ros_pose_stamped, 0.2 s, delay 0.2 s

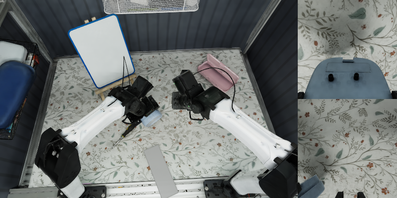R 343 -121 171, 48 12 -87, 0 -99 -13, 13. L 311 15 109, 12 -34 -93, 48 -80 35, 88. Camera 19 10 836, 45 0 -89, -5 -100 -2
right_pose: {position: {x: 0.3428, y: -0.1212, z: 0.1708}, orientation: {x: -0.967, y: 0.015, z: -0.248, w: 0.064}}
right_gripper: {position: 0.0130}
left_pose: {position: {x: 0.3111, y: 0.0146, z: 0.1090}, orientation: {x: 0.949, y: 0.258, z: 0.012, w: 0.182}}
left_gripper: {position: 0.0877}

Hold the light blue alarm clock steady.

right_gripper: {position: 0.0118}
left_pose: {position: {x: 0.3419, y: 0.0300, z: 0.1429}, orientation: {x: 0.947, y: 0.104, z: 0.160, w: 0.260}}
left_gripper: {position: 0.0704}
